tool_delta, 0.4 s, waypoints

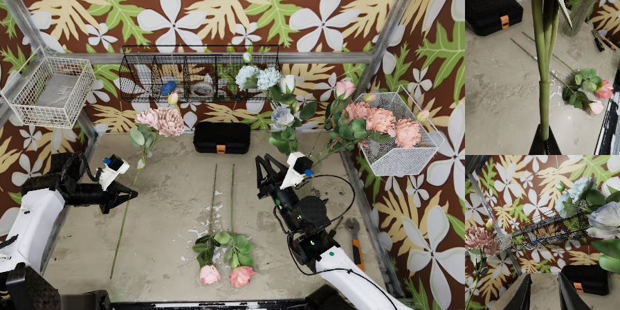R 81 537 408, -43 -24 87, 78 39 49, 30. L -291 671 384, 73 59 34, 59 -28 -76, 2. Camera 899, 0 78 62, 100 0 0

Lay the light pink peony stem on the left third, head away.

R512587475444509501501 L402403464543465463498
